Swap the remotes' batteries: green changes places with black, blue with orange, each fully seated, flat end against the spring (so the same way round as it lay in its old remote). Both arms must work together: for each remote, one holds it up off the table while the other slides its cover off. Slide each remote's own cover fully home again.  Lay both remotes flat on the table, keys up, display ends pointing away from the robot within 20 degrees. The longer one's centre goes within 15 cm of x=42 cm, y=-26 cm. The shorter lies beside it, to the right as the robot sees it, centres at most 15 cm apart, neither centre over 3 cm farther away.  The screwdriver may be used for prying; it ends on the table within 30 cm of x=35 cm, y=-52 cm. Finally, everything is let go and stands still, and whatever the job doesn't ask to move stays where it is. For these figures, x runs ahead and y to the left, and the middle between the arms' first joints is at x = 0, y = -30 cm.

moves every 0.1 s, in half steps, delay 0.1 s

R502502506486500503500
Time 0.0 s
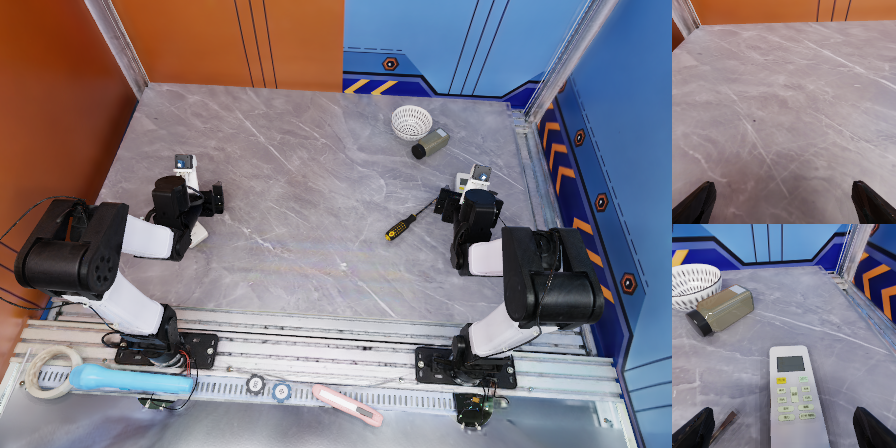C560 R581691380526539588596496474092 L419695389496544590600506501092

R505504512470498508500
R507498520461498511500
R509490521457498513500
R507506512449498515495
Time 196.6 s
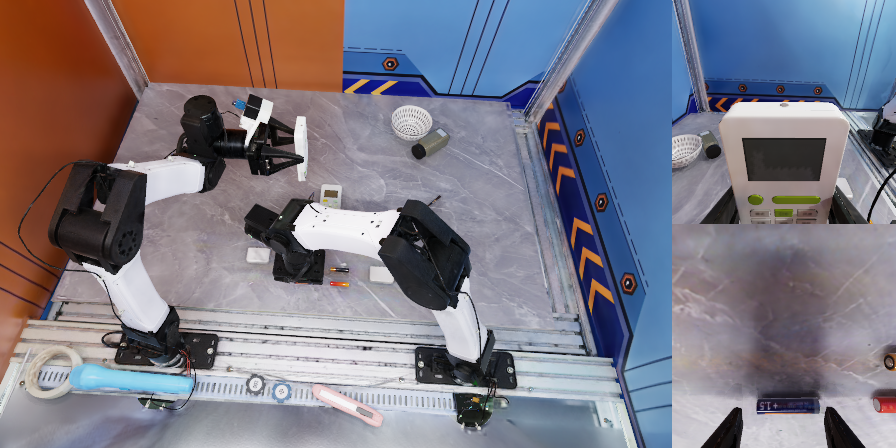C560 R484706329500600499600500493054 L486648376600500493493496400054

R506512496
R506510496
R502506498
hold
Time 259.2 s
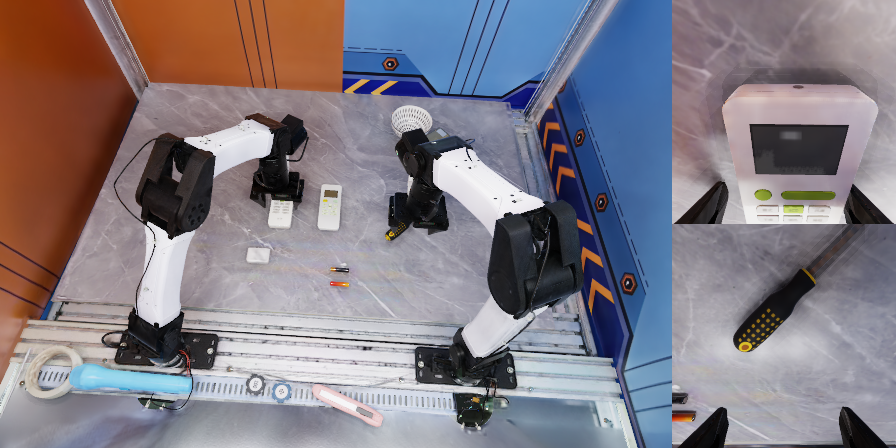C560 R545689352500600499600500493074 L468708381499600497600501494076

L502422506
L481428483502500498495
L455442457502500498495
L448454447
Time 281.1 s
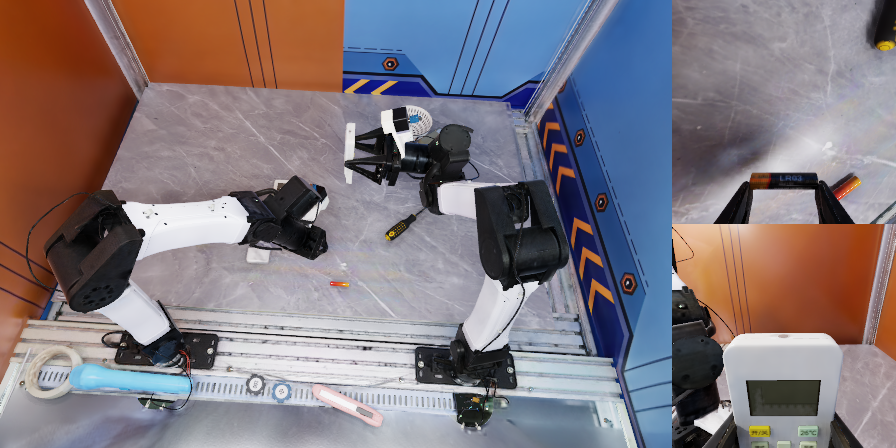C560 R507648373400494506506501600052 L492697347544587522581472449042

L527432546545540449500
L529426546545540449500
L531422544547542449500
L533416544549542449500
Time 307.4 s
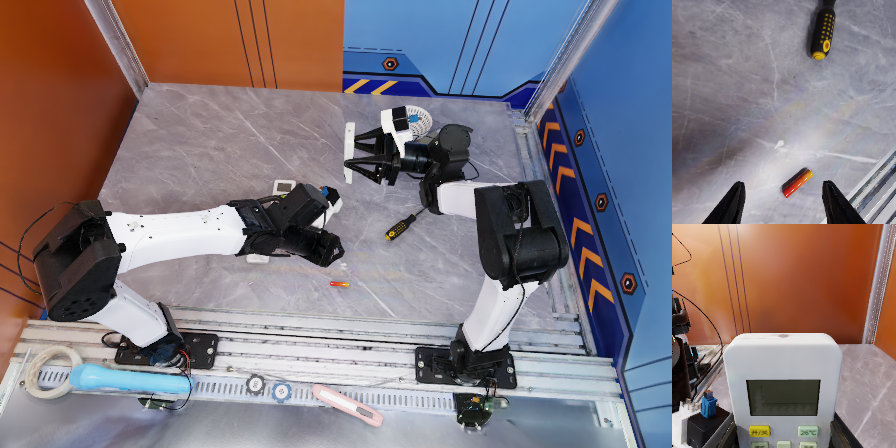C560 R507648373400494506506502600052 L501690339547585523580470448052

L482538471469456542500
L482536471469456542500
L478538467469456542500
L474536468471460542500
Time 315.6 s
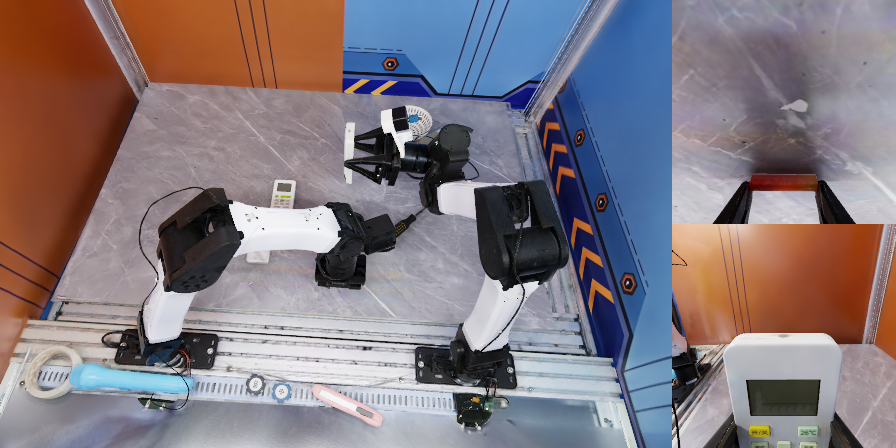C560 R507648373400494506506502600052 L505707327499600499600501493043

L500500500500500500495
L500500500500500500495
L500500500500500500507
hold
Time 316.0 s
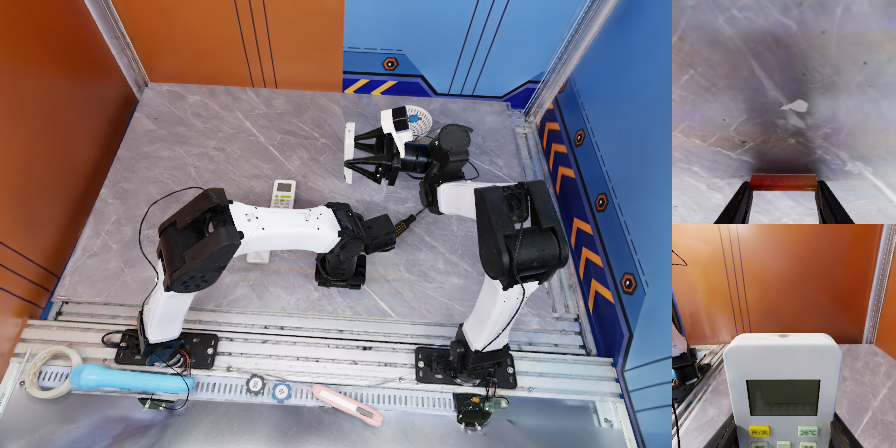C560 R507648373400494506506502600052 L505707327499600499600501493042

hold
hold
L495468508506506494500
L491436517511514487500
L484430529520522477500
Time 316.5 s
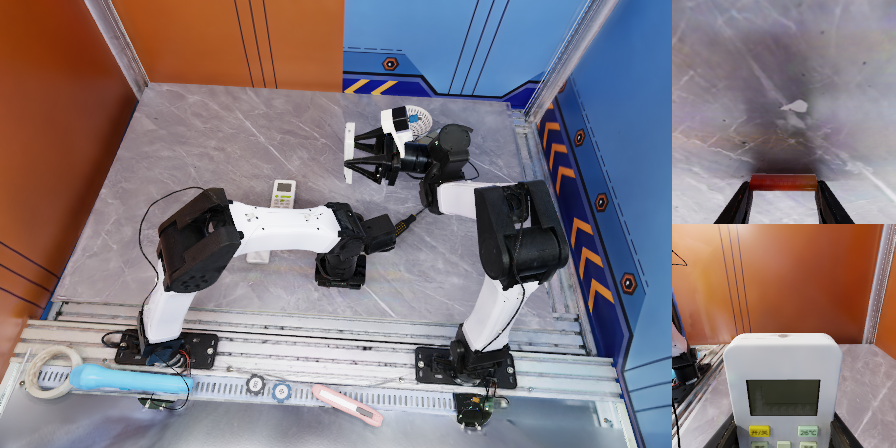C560 R507648373400494506506502600052 L504707327499600499600501491042

L484428537528526466500
L487438543531530460500
L499450546533532458500
L507456550535534456500
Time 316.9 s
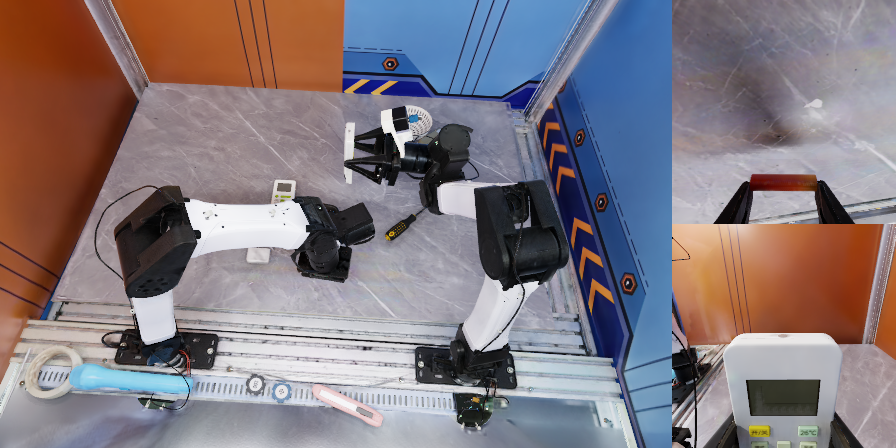C560 R507648373400494506506502600052 L497700332512599509597490478042

L511456549537536453500
L515448551539538451500
L522442553539538449500
L528438552539538449500
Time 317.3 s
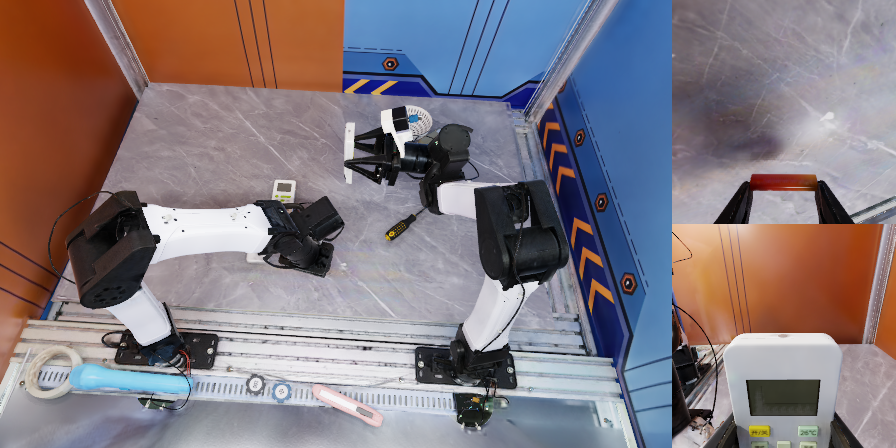C560 R507648373400494506506502600052 L492700337527595518591481464042

L531436550541540447500
L533432546541542447500
L535428546541542447500
L539420547542542445500
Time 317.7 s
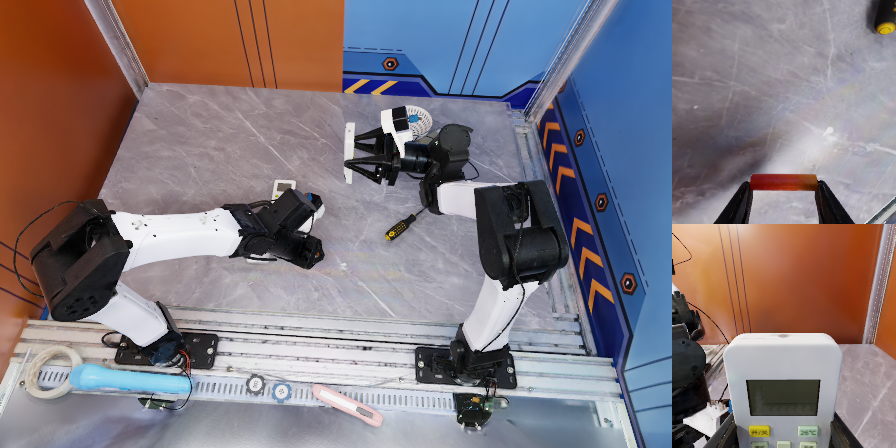C560 R507648373400494506506502600052 L490698343545586525581473449042

L541416547544544443500
L543412545544544443500
L543406545546546443500
L547400545548546443500
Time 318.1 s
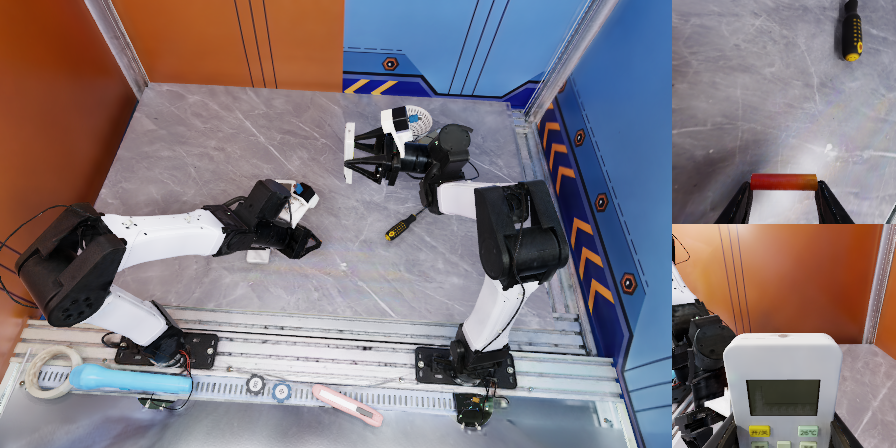C560 R507648373400494506506502600052 L489695351563573527567467434042

L545402541548546445500
L545408539548548447500
L540412535548548447500
L538410533548548447500
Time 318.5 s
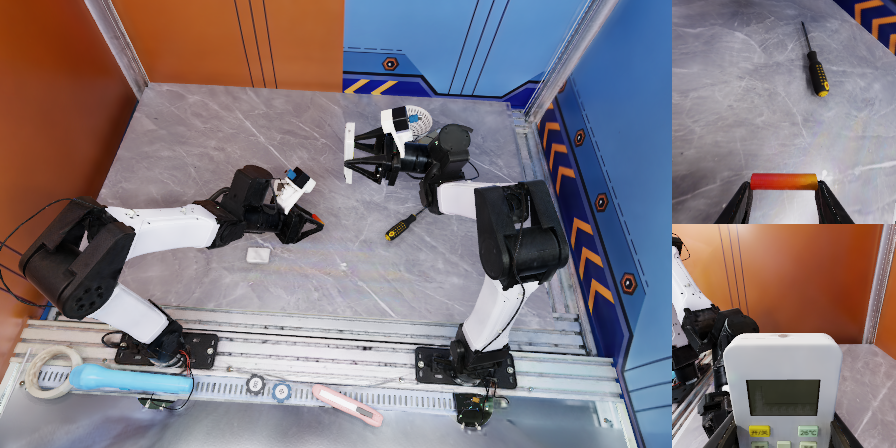C560 R507648373400494506506502600052 L492688359581553525547466419042

L538402531550548446500
L538396529550548446500
L538386531552550446500
L538380531554550446500
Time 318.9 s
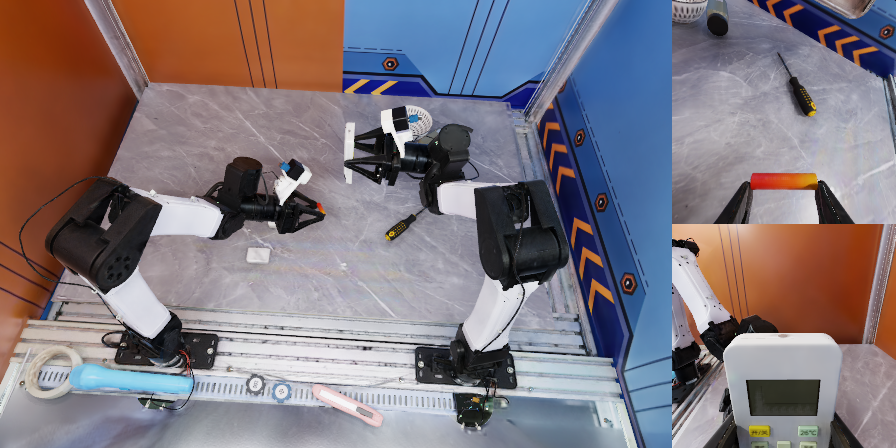C560 R507648373400494506506502600052 L494686364591537517530468410042

L534380528554552446500
L531386520553552448500
L529390514549554453500
L526402500541546461500
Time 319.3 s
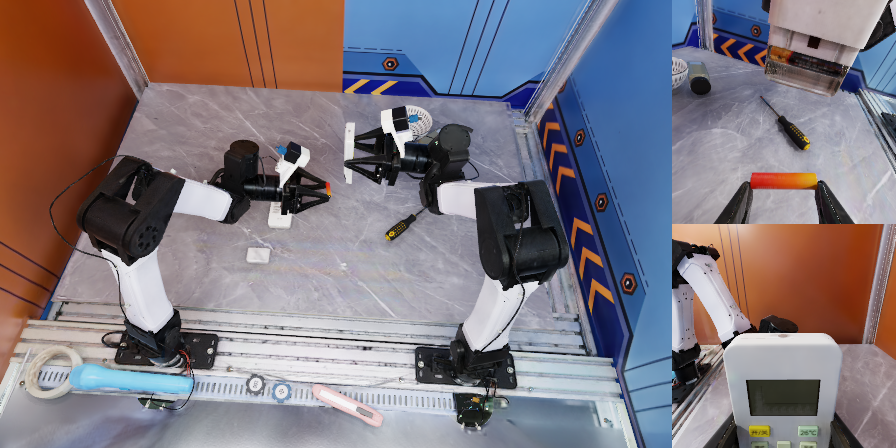C560 R507648373400494506506502600052 L498677372599515504507479402042

L523416490534536470500
L519432483527526478500
L519442485523522482500
L521450489519518485500
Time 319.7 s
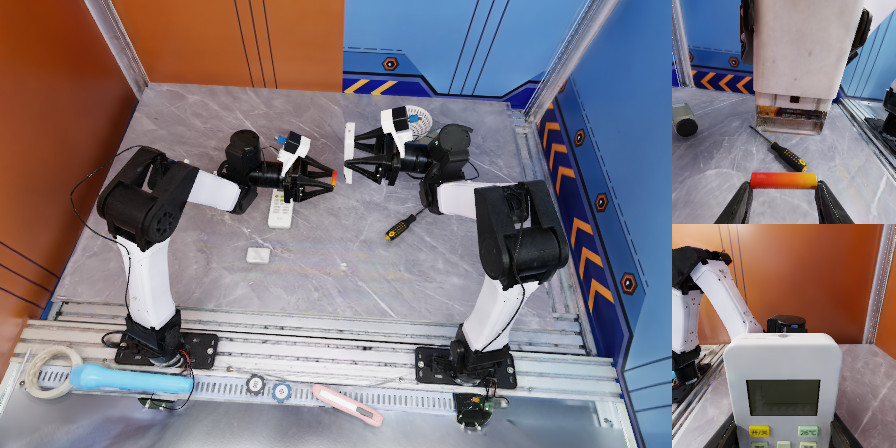C560 R507648373400494506506502600052 L501670373600503492492489401042

L521454491519518487500
L519460489515514489500
L515462485515514491500
L513464485513512491500
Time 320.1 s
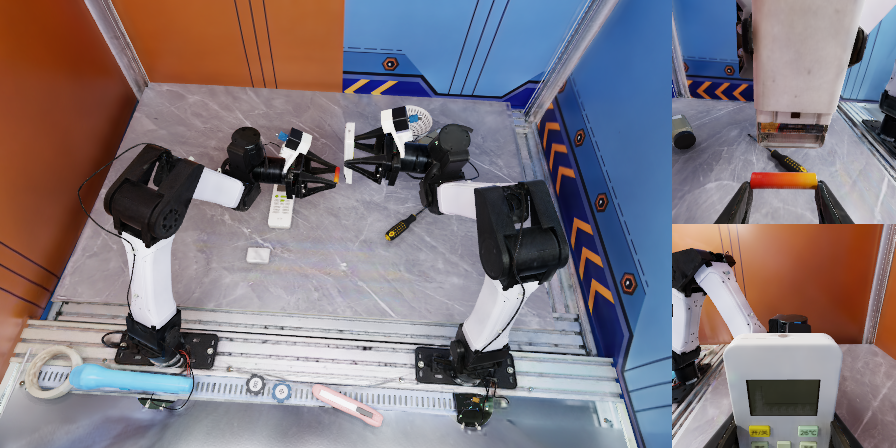C560 R507648373400494506506502600052 L502669374599501489489492401042

L511466487513510491500
L511466487514510493500
L511468487514510493500
L509472489512508493500
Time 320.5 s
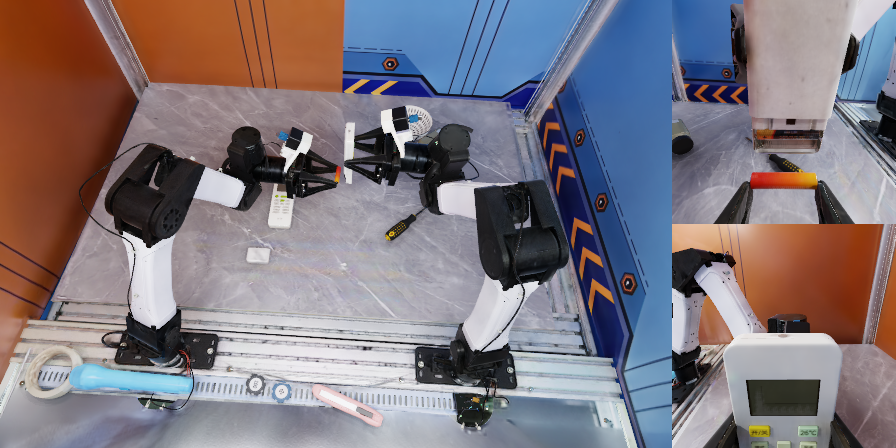C560 R507648373400494506506502600052 L503667373599500486486494401042

L503480492508504495500
L500488496
L500494500
L500496500
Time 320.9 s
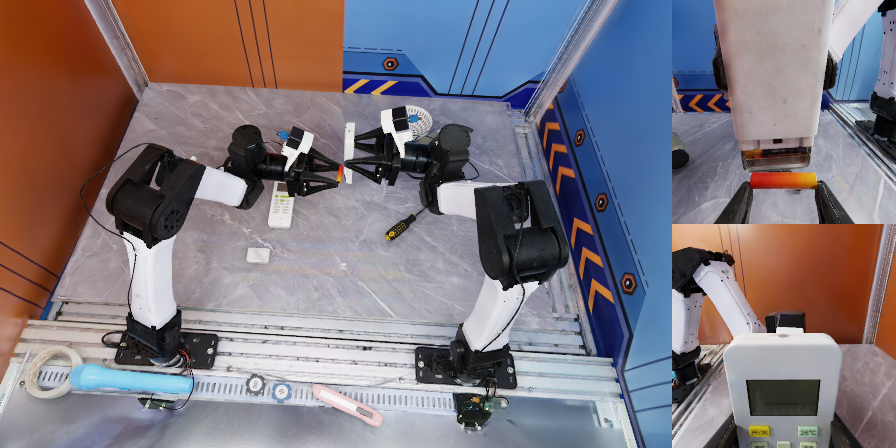C560 R507648373400494506506502600052 L504665372599498483483498401042

L500496500
L500496500
L500496500
L500496500
L500496500
L500496500
L500496500
L500496502
L500496500
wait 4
